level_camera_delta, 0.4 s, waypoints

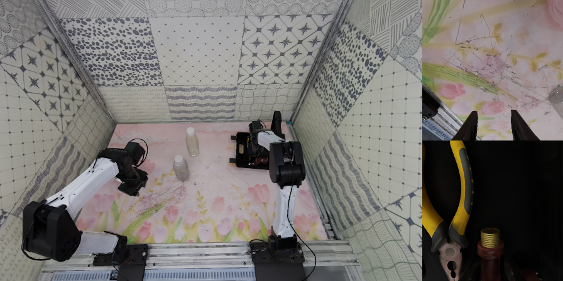R 244 855 597, 21 94 26, 96 -15 -23, 24. L -311 747 345, 1 100 1, 42 -1 91, 36. Camera 879, -1 77 63, 100 1 0

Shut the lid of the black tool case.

R478353510513502533512 L500500500500500500501
